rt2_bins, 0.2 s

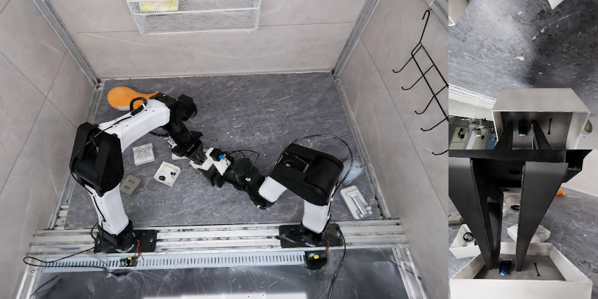R 246 32 76, 57 79 -23, 81 -58 0, 69. L 248 57 98, -35 -41 -84, 79 -61 -4, 20. Camera -122 -36 829, 49 1 -87, -3 -100 -2

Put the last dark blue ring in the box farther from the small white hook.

0 127 128 128 128 128 128 82 128 128 128 128 128 128 201
